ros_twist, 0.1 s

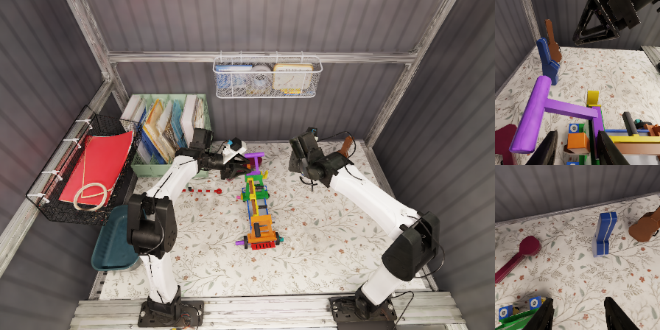R 427 -141 249, 73 -9 -68, -19 -98 -6, 47. L 418 59 233, 9 -93 -36, -100 -10 -2, 36. Camera -107 67 894, 63 -1 -78, -2 -100 0

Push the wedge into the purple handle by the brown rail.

right_twist: {linear: {x: 0.091, y: -0.108, z: 0.016}, angular: {x: -0.10, y: -0.08, z: -0.45}}
right_gripper: {position: 0.047}
left_twist: {linear: {x: -0.030, y: 0.025, z: 0.040}, angular: {x: 0.01, y: 0.10, z: -0.03}}
left_gripper: {position: 0.037}
